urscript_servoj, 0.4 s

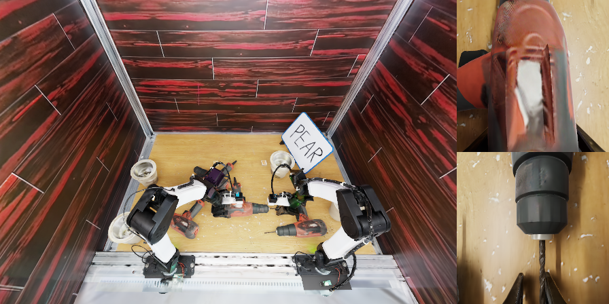R joints 11 94 43 -38 -33 -77, 220 -167 15, -10 53 -84, 99 2 -11, 21. L joints -33 96 51 -30 28 55, 225 68 35, -7 -51 -86, -100 4 6, 69. Camera -134 62 897, 63 0 -78, 0 -100 -1
servoj([0.1875, 1.6423, 0.7573, -0.6568, -0.5675, -1.3411]) # right
rq_move(197) # right
servoj([-0.5680, 1.6735, 0.8858, -0.5238, 0.4922, 0.9648]) # left
rq_move(69) # left

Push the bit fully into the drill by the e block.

servoj([0.1211, 1.7403, 0.8841, -0.8727, -0.5586, -1.4152]) # right
rq_move(196) # right
rq_move(180) # left
